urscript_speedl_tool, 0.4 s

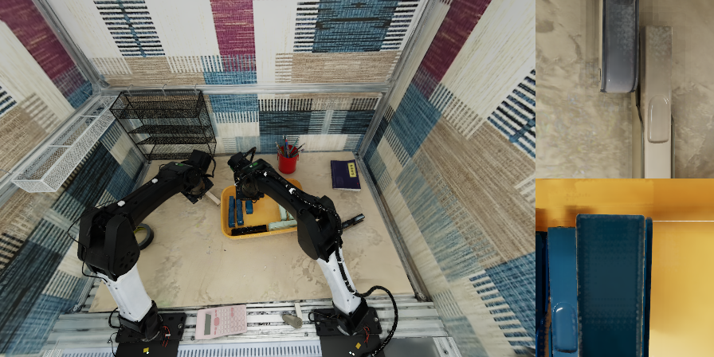R -87 683 461, -17 94 30, 98 13 14, 25. L -282 671 477, -18 90 40, 65 -19 73, 54. Camera 794, -1 78 63, 100 1 0

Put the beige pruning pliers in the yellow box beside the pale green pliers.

speedl(in_tool([-0.038, 0.006, 0.100, 0.00, -0.01, 0.00]), a=5) # right
rq_move(255) # right
speedl(in_tool([-0.014, -0.001, 0.120, -0.31, 0.00, -0.19]), a=5) # left
rq_move(104) # left
